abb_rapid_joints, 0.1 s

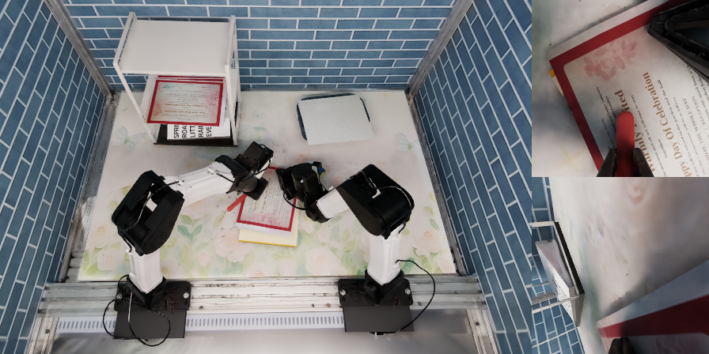R joints 35 115 39 45 3 92, 383 -56 25, 74 44 -51, -44 -25 -86, 0. L joints -42 109 70 -29 -3 -6, 322 27 47, 31 -21 -93, -58 -81 -1, 12. Camera -123 17 963, 46 -3 -89, -2 -100 2
T_ROB_R: MoveAbsJ [34.9,114.8,39.1,45.0,2.7,92.2], vmax, fine, tool0;
T_ROB_R: g_MoveTo 0.0;
T_ROB_L: MoveAbsJ [-42.0,109.5,70.2,-28.8,-2.9,-5.9], vmax, fine, tool0;
T_ROB_L: g_MoveTo 11.9;

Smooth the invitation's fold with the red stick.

T_ROB_R: MoveAbsJ [34.9,115.1,38.9,43.2,2.5,92.4], vmax, fine, tool0;
T_ROB_L: MoveAbsJ [-46.0,102.4,60.4,-31.0,-3.4,-10.5], vmax, fine, tool0;
T_ROB_L: g_MoveTo 0.0;
